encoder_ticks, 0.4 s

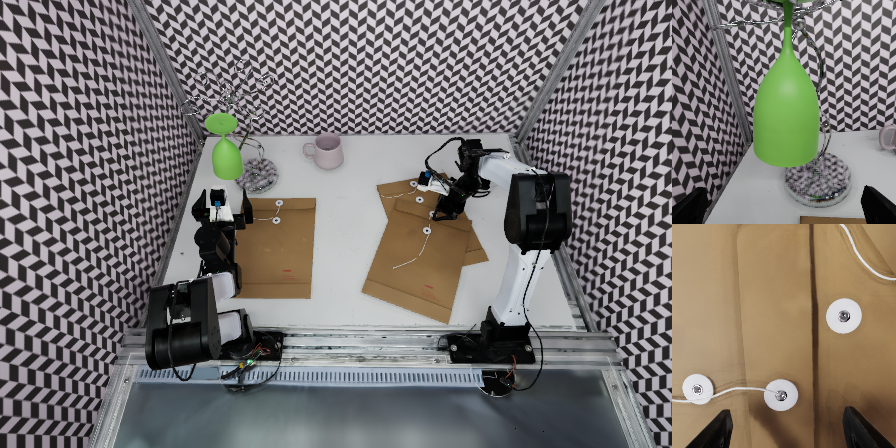R joints 2 116 83 -51 -20 -64, 396 -231 39, 8 33 -94, 92 -39 -6, 68. L joints 11 67 7 65 3 9, 332 360 197, 99 14 7, 15 -98 -16, 94. Camera -197 48 895, 53 3 -85, 2 -100 -2
2075,3368,2992,1472,1823,1324,68,2174,2808,2133,2785,2081,2155,94

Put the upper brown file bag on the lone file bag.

2079,3363,2962,1516,1821,1334,68,2174,2808,2133,2785,2081,2155,94
